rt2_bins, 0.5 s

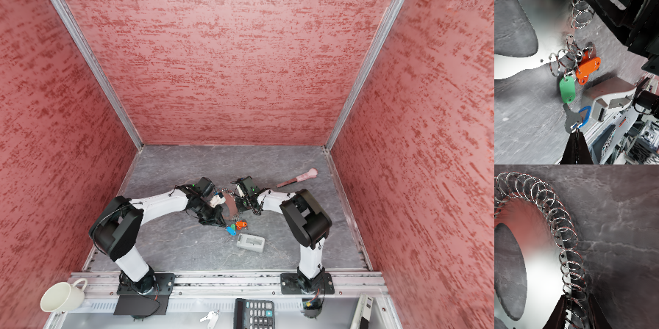R 335 -46 18, 33 36 -87, 39 -89 -22, 20. L 213 28 69, -21 -62 -76, -11 -75 65, 1. Camera -125 -58 894, 63 -2 -78, -1 -100 2

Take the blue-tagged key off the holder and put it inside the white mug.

0 128 128 128 129 128 127 255 128 128 129 129 128 128 255
